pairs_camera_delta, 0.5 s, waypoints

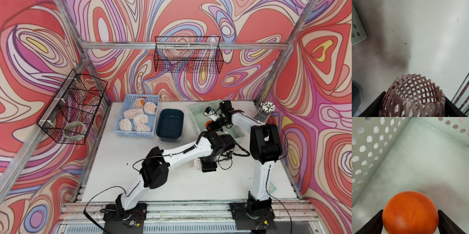R 233 56 1033, -36 26 90, 70 -56 44, 68. L 146 236 804, -3 55 84, 12 83 -54, 69. Camera 885, 0 -63 -77

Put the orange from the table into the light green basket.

R: position x=-5 y=+3 z=+1 rotation rx=-1.0 ry=-1.4 rz=-0.1 grip=-5 | L: position x=+0 y=+46 z=+30 rotation rx=+4.7 ry=+0.9 rz=+12.5 grip=-10
